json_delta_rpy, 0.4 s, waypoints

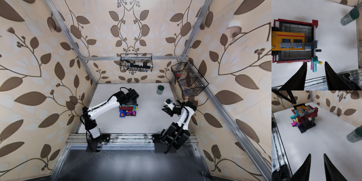R 212 -307 214, 50 66 -56, 79 -61 0, 31. L 266 -22 238, 46 -19 -87, -1 -98 21, 44. Camera -140 -64 896, 64 2 -77, 1 -100 -2

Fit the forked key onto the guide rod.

{"right": {"position": {"x": -0.1, "y": -0.2, "z": 0.6}, "rotation": {"roll": -0.4, "pitch": 0.0, "yaw": 0.0}, "grip": 0.34}, "left": {"position": {"x": -10.8, "y": -4.3, "z": 9.8}, "rotation": {"roll": -2.2, "pitch": 1.6, "yaw": -3.1}, "grip": 0.47}}
